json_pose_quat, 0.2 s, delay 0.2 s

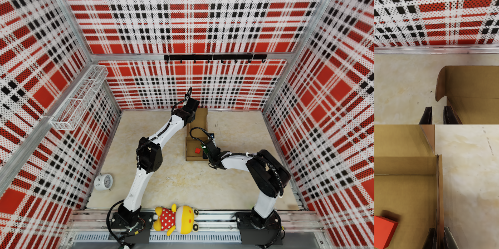R 377 -105 38, 71 0 -71, 0 -100 0, 5. L 568 47 182, 79 11 -60, 5 -99 -11, 11. Camera -108 27 882, 63 1 -77, 0 -100 -1
{"right": {"position": [0.377, -0.105, 0.038], "rotation": [0.001, 0.923, 0.003, 0.384], "gripper": 0.005}, "left": {"position": [0.568, 0.047, 0.182], "rotation": [0.059, -0.896, 0.002, -0.440], "gripper": 0.011}}

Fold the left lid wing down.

{"right": {"position": [0.378, -0.105, 0.038], "rotation": [0.000, 0.923, 0.003, 0.384], "gripper": 0.001}, "left": {"position": [0.565, 0.046, 0.181], "rotation": [0.059, -0.897, 0.002, -0.439], "gripper": 0.013}}
